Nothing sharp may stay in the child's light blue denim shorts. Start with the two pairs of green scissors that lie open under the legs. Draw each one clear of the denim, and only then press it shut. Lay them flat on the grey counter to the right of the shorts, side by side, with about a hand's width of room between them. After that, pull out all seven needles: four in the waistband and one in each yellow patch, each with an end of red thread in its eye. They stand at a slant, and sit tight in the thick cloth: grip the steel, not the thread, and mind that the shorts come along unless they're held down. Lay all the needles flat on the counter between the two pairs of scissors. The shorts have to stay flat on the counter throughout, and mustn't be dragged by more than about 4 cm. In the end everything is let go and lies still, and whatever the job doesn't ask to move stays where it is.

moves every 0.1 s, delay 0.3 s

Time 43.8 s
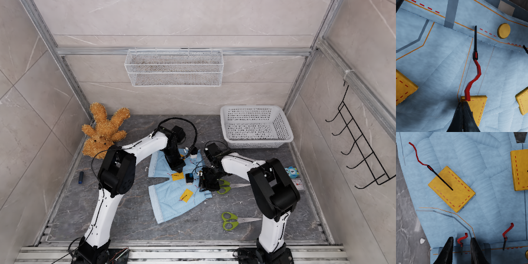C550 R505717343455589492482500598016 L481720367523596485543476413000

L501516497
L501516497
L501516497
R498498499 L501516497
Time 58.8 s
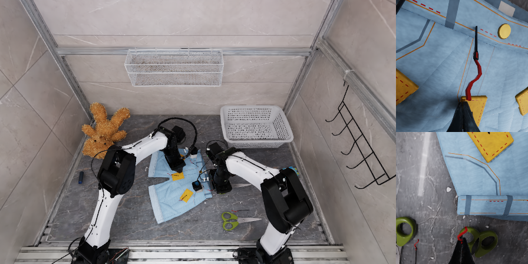C550 R526711336494600498476500597000 L481720367523596485543476413000

R554511476503510477500 L500515497
R554516476504510477500 L500515498
R550518477504509478500 L500515498
R537522486503506484500 L500515498
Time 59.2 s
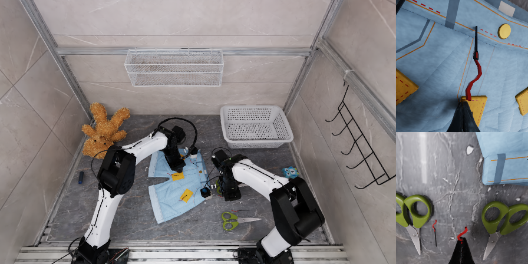C550 R538712330509600500484501599000 L481720367523596485543476413000

R524525495504504490500 L500515497
R514521501503502494500 L501515497
R509517501502500495500 L500515498
R507511501501500495514 L501515498
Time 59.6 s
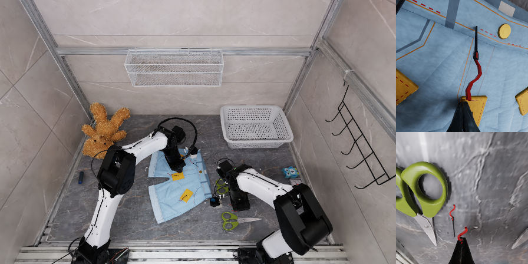C550 R549718324523597500492501600000 L481720367523596485543476413000

R508509498500500495510 L501515498
R509508496499500495506 L500515498
R510508494499499495500 L500515498
R510507494498499495500 L500515498
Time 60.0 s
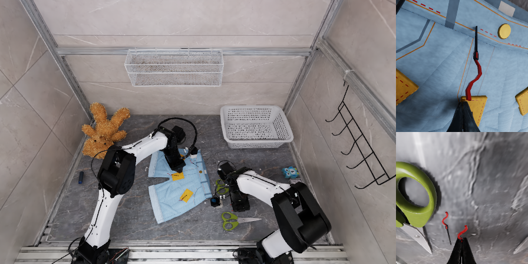C550 R548720326523597503493499600011 L481720367523596485543476413000

R510507493498499494500 L500515498
R508505495498499495500 L500515497
R506504497499499497500 L500515498
R494485500499497501500 L500515498
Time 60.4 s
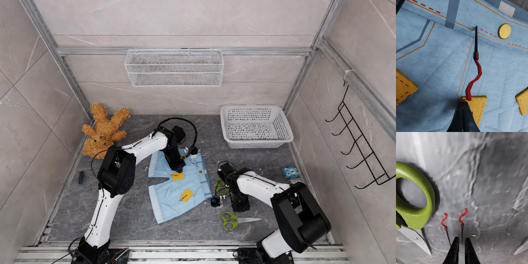C550 R550721325525597502493499600009 L481720367523596485543476413000

R484468503498494504500 L501515497
R470466507496489509500 L500515498
R459472509496485513500 L500515498
R455484504493482515513 L500515498
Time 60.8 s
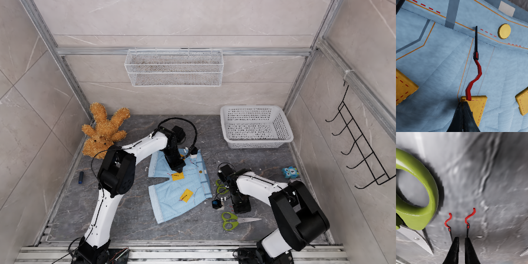C550 R550720324528596501493501600009 L481720367523596485543476413000

R453491501491481516513 L500515497
R451494502491480516508 L500515498
R449493504493480518500 L500515498
R447492505495479519500 L501515497
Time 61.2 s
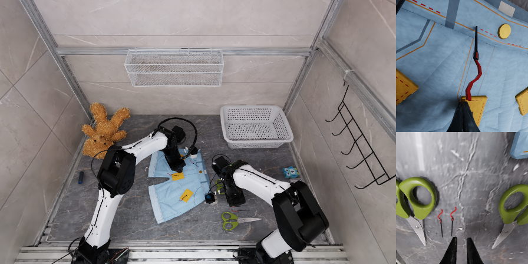C550 R539713329516599502479501598021 L481720367523596485543476413000

R446492506496479519500 L501515497
R444492508497479520500 L500515497
R443492509498479521500 L500515498
R444491509499479521500 L500515497
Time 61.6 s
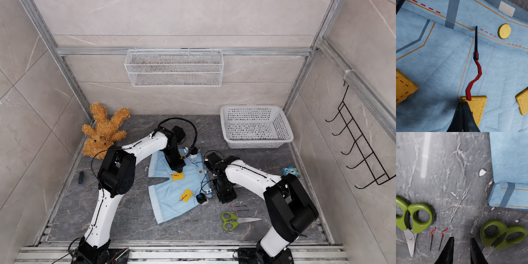C550 R524713331501600498460503591021 L481720367523596485543476413000

R444490509500479521500 L500515497
R456491506500484517500 L501515498
R459491506501486516500 L500515498
R462491505501487515500 L500515498
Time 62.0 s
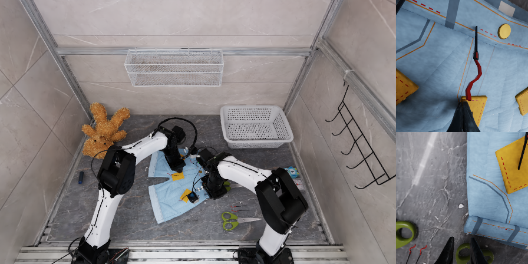C550 R511712334486599495444496583021 L481720367523596485543476413000

R461490505501487515500 L501515497
R466491504501489513500 L500515497
R470491503501490512500 L500515498
R472491503501491511500 L501515498
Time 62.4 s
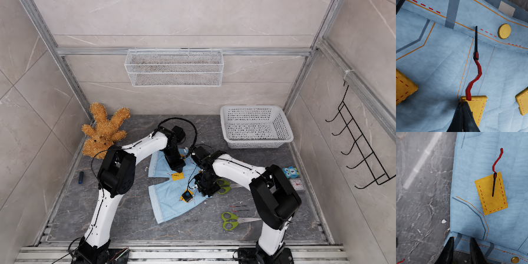C550 R504712336478597494438491578021 L481720367523596485543476413000

R473491503501491511500 L500515497
R474491502501492510500 L500515498
R476491502501492510500 L500515497
R476491502501493509500 L500515497
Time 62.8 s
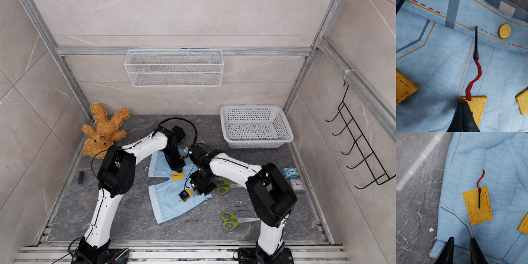C550 R500712337473596493434486574021 L481720367523596485543476413000

R476491502501493509500 L500515497
R478491501501494509500 L500515498
R481492500500495508500 L500515497
R484492500500495507500 L501515498
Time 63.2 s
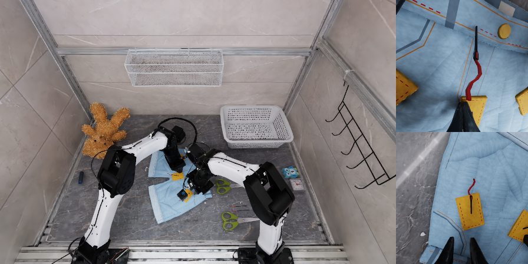C550 R497712337469595493432484571021 L481720367523596485543476413000

R486492500500496506500 L500515497
R486492500500496506500 L500515498
R487492500500497505500 L500516497
R488493500500497505500 L500515497
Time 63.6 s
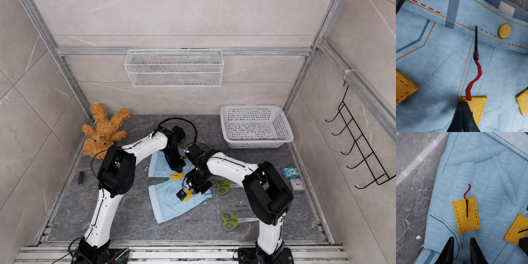C550 R495711337467594492431482570021 L481720367523596485543476413000

R493496499500498503500 L500515497
R497499499 L500515497
L501515497
L500515497
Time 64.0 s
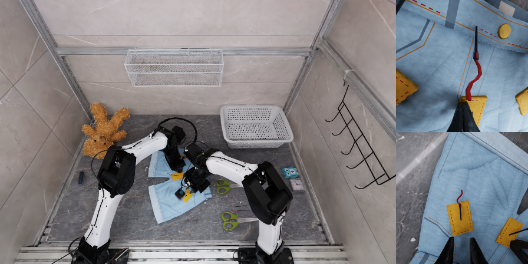C550 R492709338464593491430479568021 L481720367523596485543476413000

L500515498
L500515498
L500515498
R495507495499498498500 L500515497
R490514490497496497500 L500515497
R486520487496494496500 L500515497
R486522486496494495500 L500515498
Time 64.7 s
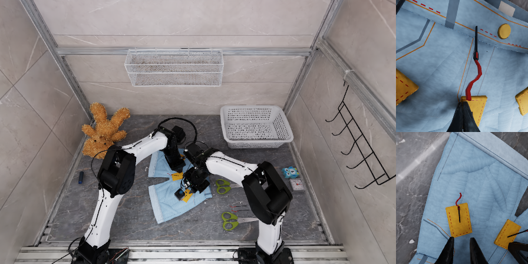C550 R492710337463593491429479567021 L481720367523596485543476413000

R490517490497496496500 L500515498
R492512493498497498500 L500515497
R497506498 L500515497
R499502500 L500515498
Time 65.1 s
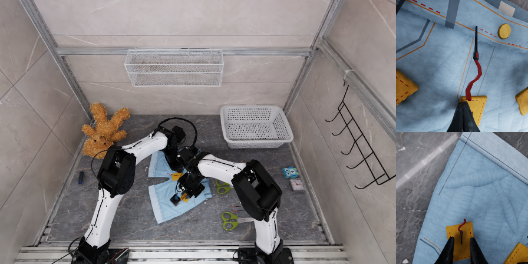C550 R487717332468593484424485563021 L481720367523596485543476413000

R500500501500500499479 L500515498
R500499501500500499479 L501515497
R501500500500500499492 L500515498
L500515498
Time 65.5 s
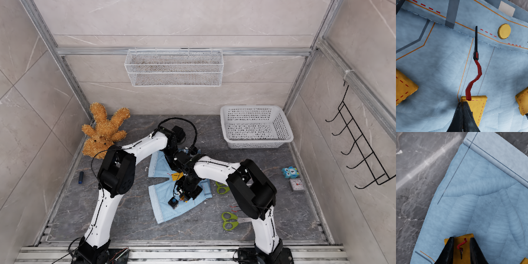C550 R486718332469594483423486562009 L481720367523596485543476413000

L500515498
L501515498
R499498499 L501515497
R497496496 L500515498
R495494494 L500515498
R494491491 L500515497
R491487488 L501515497
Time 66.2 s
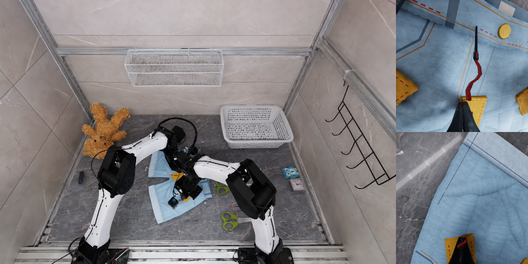C550 R486718332470594483423487562000 L481720367523596485543476413000

R489483484 L500515497
R488477483498500503500 L500515498
R488471481498500504500 L500515498
R489473483497500505500 L501515497
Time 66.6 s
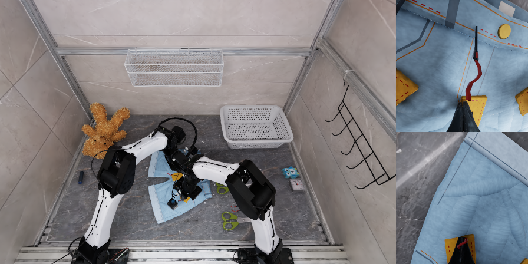C550 R486718331473595485422488562000 L481720367523596485543476413000

R491477487498500505500 L501515497
R498484494498502503500 L500515498
R502488497498503501500 L500515498
R502488497498503501500 L500515498
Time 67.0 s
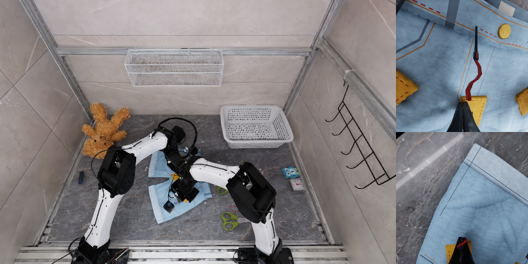C550 R482714327471594484421486560000 L481720367523596485543476413000

R502488497 L501515497
R502489498 L500515497
R501492499 L500515498
R501497500 L500515498
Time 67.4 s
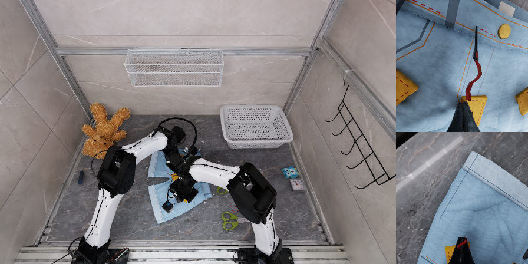C550 R482713327471594483422487561000 L481720367523596485543476413000

L501515498
R501502501 L500515498
L500515498
L501515497
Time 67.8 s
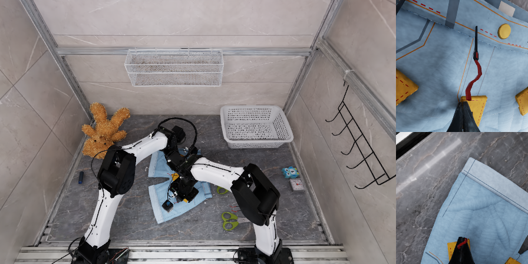C550 R482711326470594483423487562000 L481720367523596485543476413000

L500515497
L500515498
L500515497
L500515497
L500515498
L500515498
R514502500500504496500 L500515498
R528503501500508491500 L501515497
R543503501500513487500 L500515498
R552502502501516484500 L500515497
R555501502502517483500 L502504498
R555502502502518483500 L503494499
R556504501502518482500 L502484499499504502500
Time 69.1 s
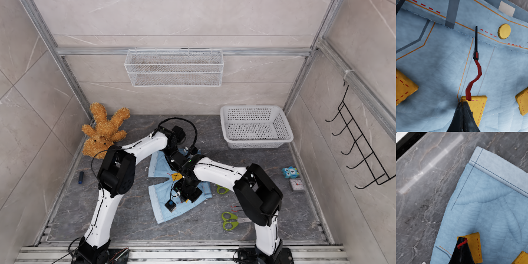C550 R492711327477596485429494570000 L481720367523596485543476413000

R557504501502518482500 L500474498501507501500
R556503501503518482500 L498471493505513502500
R557503500504518482500 L498470490508520502500
R557503500505518482500 L499471485510524502500
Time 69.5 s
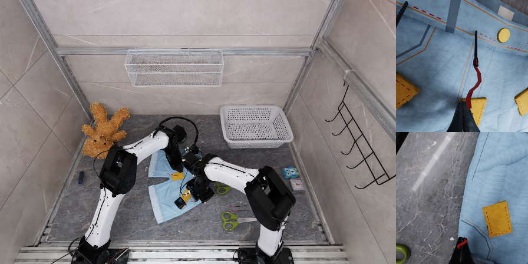C550 R506712327488599489442502581000 L482718367522596484541476412000

R557503500505518482500 L499470481512527502500
R557502500505518483500 L499474480512528502500
R557502500506518483500 L499479482513528502500
R557502499506518483500 L501483485513528502500
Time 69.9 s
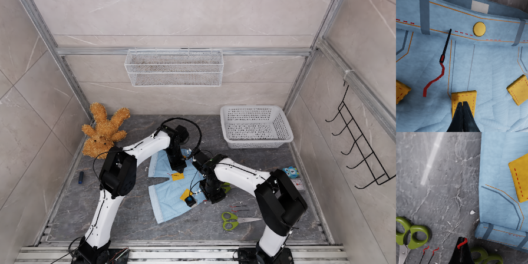C550 R521712328500600494458506591000 L482715361516598485522482404000

R557502499507517482500 L501484486513528502500
R556504499507517483500 L503484488513528501500
R556507499507517483500 L502483488513528501500
R547516500507514485500 L503483488512528502500
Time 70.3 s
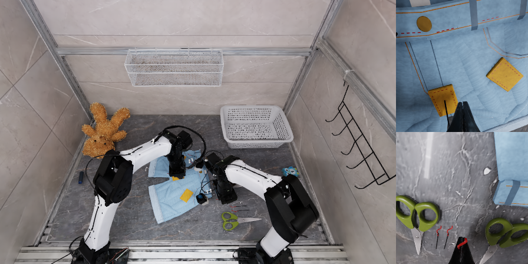C550 R534712329511599498474505596000 L483714354510599489499489401000

R538524502507511488500 L503483488512528502500
R524524503506506491500 L503484487512528503500
R514519504505503494500 L502485486511528503500
R508513505504501496500 L502485487510528503500
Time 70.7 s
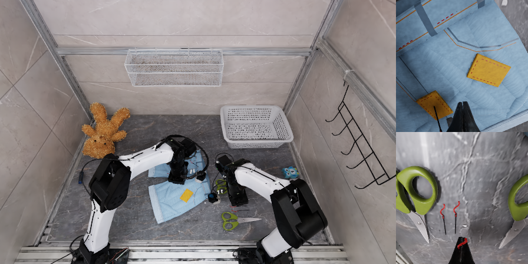C550 R547716327523597499489504599000 L484713348505600494473496404000

R507511503502501496500 L502485488510528503500
R508509500501501496514 L502488488510528504500
R508508499500501496510 L502489487509528505500
R505494504500502498506 L502493489508525504500
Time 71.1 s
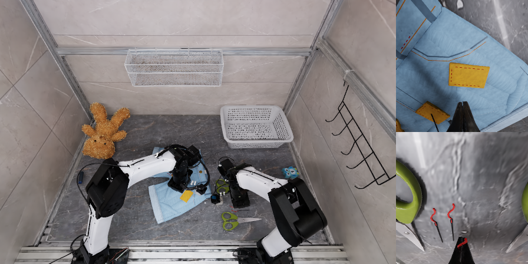C550 R549720329524597503491499600002 L486714341500600500445500416000

R501480510500502501500 L501497492507522504500
R499473513500502502500 L500497496506518503500
R492478522501503507513 L501500501506512501500
R488488524500503511513 L501503504505507499500
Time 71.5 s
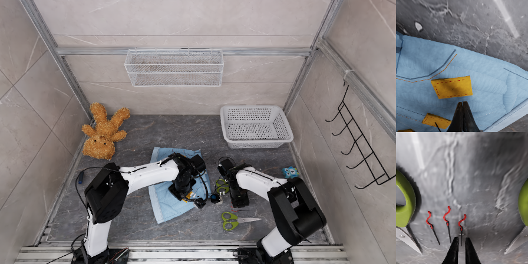C550 R549719330523597503493499600009 L486716335495600505429500430000

R483495528500503515508 L500503505504504499500
R478500532499502517500 L501500506504503498500
R473502533500501518500 L502498506503502498500
R469501536501502519500 L501500505503502499500
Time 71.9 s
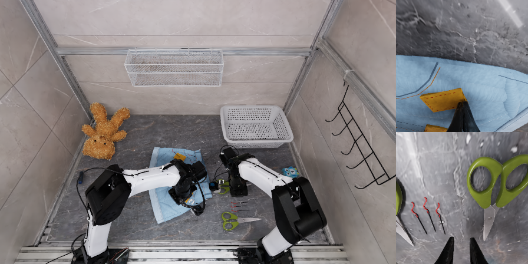C550 R544712341510599506499494600021 L486720334494600507423500437000

R466500535502502520500 L501504504
R464500535502503520500 L500508504
R463499535502503520500 L500511503
R463500535501504521500 L499515502
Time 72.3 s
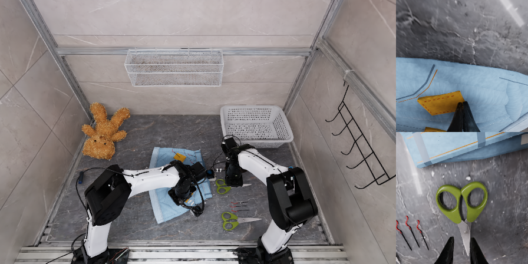C550 R535711351492599506503494600021 L486720334495600508422501437000

R462499534501505521500 L499515502
R461499532501506521500 L499515502
R471500522501505516500 L499515502
R472500520501504515500 L499515502
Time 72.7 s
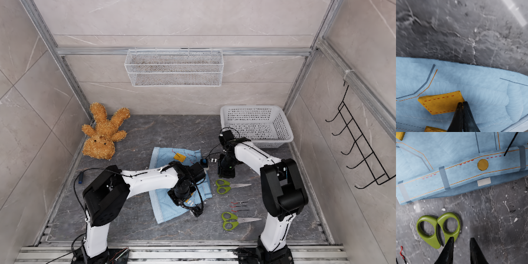C550 R525711361473596507507495600021 L486720334496599510422503437000

R473500518500503513500 L499515502
R472500519500503513500 L499515502
R478500516501503510500 L499515502
R480500512501502509500 L499515502
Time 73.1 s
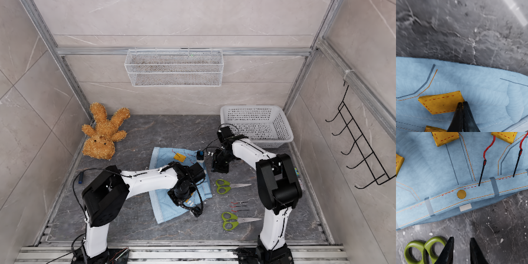C550 R518710366462592508512496599021 L486720334496599510422503437000

R481500511501502508500 L499515502
R481502511501501508500 L499515502
R482502511501501507500 L499515502
R483502510501501506500 L499515502
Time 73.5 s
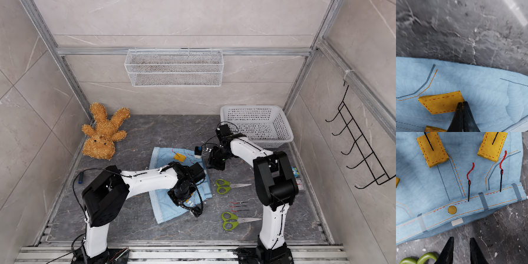C550 R514710369454588510515497599021 L486720334496599510422503437000

R484501510501501506500 L499515502
R484501509501501506500 L499515502
R486502509501500505500 L499515502
R488503507501500504500 L499515502
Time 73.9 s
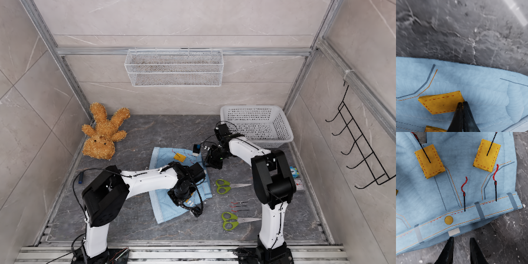C550 R511710371450586510516498599021 L486720334496599510422503437000

R491503506501500503500 L499515502
R492503504 L499515502
R493503504 L499515502
R494504504 L499515502
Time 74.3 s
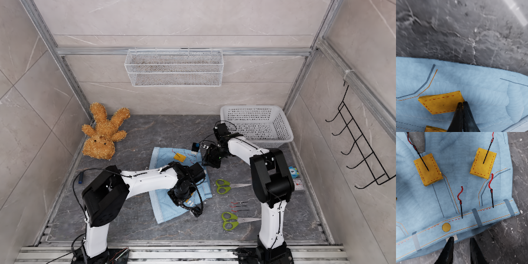C550 R509709372447584511517498599021 L486720334496599510422503437000

R494504504 L499515502
R495503503 L499515502
R496501502 L499515502
R498499502 L499515502
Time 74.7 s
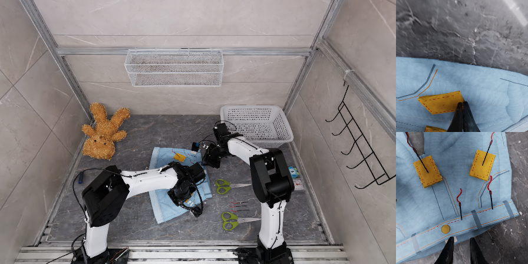C550 R508710372447584511517498598021 L486720334496599510422503437000

R499499502 L499515502
L499515502
L499515502
L499515502
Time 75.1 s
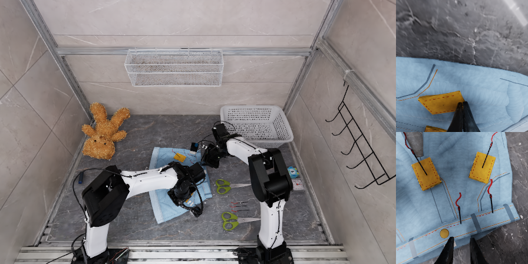C550 R507710373446583511517498599021 L486720334496599510422503437000

L499515502
R493506499499498499500 L499516502
R485512499498496499500 L499518502
R478517498497495499500 L499518502
R476519497497494499500 L499518502
R481515498498495499500 L499518502
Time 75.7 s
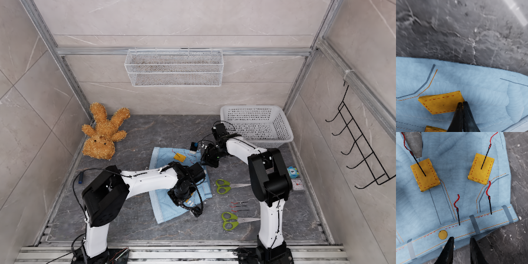C550 R505711374446583510516498599021 L486720334496599510422503437000

R486510500499497499500 L499518502
R493504500 L499518502
R498501500 L499518502
R501500500500500500478 L499518502
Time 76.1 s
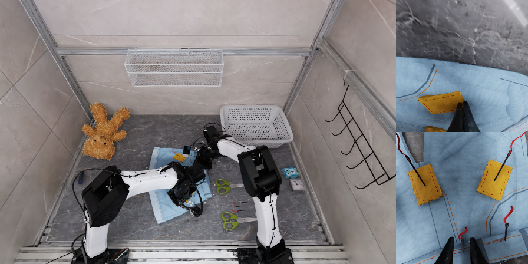C550 R498717373446584505510501600021 L486720334496599510422503437000

R501500500500500500478 L499518502
R501500500500500500492 L499518502
R501500497 L499518502
R501500497 L499518502
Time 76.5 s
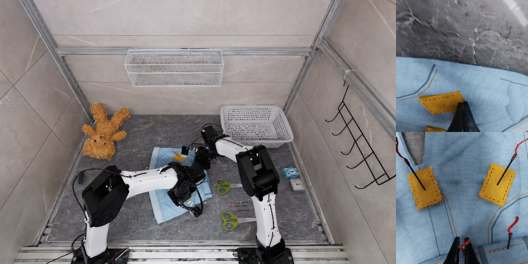C550 R497717374446584506510500600000 L486720334496599510422503437000

R501500497 L499518502
R499498498 L499518502
R497496498 L499518502
R494492498 L499518502
R492489498 L499518502
R490486498 L499518502
R489485498 L499518502
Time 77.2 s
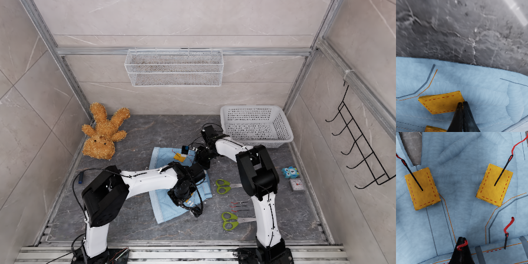C550 R497717374446584505509500600000 L486720334496599510422503437000

R491487498 L499518502
R494488499 L499518502
R497488500 L499518502
R497487502 L499518502
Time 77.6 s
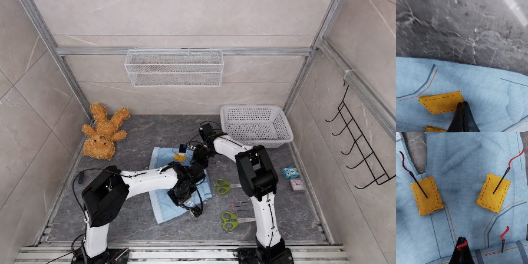C550 R493713373446584504509501600000 L486720334496599510422503437000

R496486502 L499518502
R496487502 L499518502
R497490501 L499518502
R499492501 L499518502
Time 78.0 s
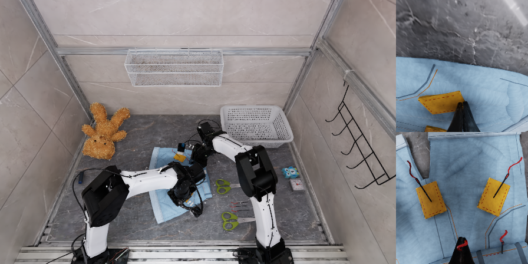C550 R493711373446584503509502600000 L486720334496599510422503437000

R499493501 L499518502
R499493502 L499518502
R499492502 L499518502
R499493503 L499518502
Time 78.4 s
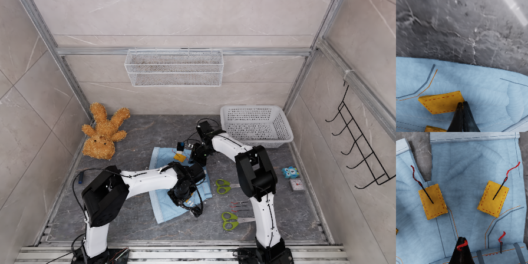C550 R493711373447585502509503600000 L486720334496599510422503437000

R499493503 L499518502
R499493503 L499518502
R500493503 L499518502
R500493503 L499518502
R500494503 L499518502
R500497502 L499518502
L499518502
L499518502
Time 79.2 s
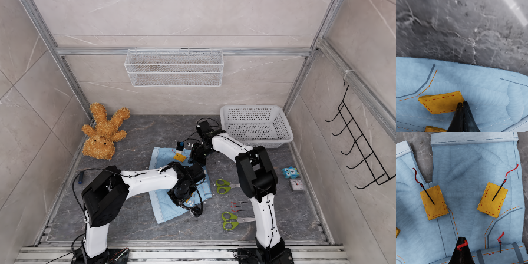C550 R492709373446584504509502600000 L486720334496599510422503437000

L499518502
L499518502
L499518502
L499518502
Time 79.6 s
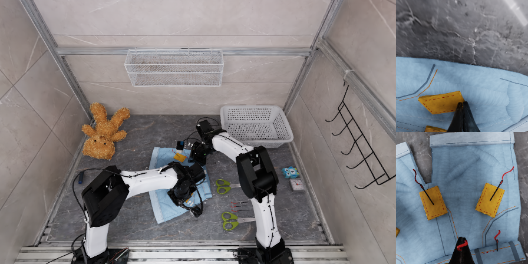C550 R492708374446584505509501600000 L486720334496599510422503437000

L499518502
R500502499 L499518502
L499518502
R501502499 L499518502
R516503497500499495500 L499518502
R531504494500498490500 L498518502
R542505491500498486500 L499518502
R551506487499497483500 L499518502
R556508485499497482500 L499518502
R556509483498496481500 L499518502
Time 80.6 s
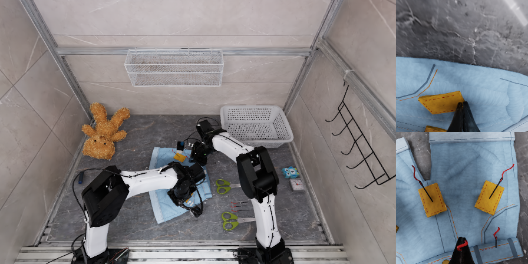C550 R497708373452588506508498600000 L486720334496599510422504437000

R555510478497496481500 L499518502
R554510475497495481500 L499518502
R553510473497495481500 L499518502
R552509471497495481500 L499518502
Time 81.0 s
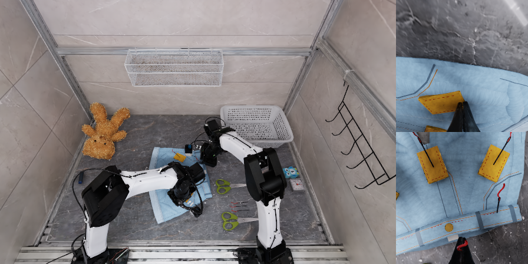C550 R510709370465593506507496600000 L486720334496599510422504437000

R551508469497496481500 L498518502
R550508468497496481500 L499518502
R549508465497496481500 L499518502
R547508464497496480500 L499518502
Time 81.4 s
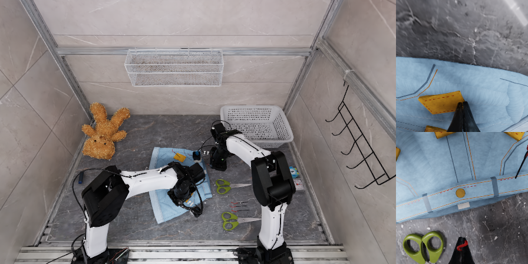C550 R524710362482598506503495600000 L486720334496599510422504437000

R546508463496496480500 L499518502
R543507461496496480500 L499518502
R540507458495496480500 L499518502
R538507455495496480500 L499518502
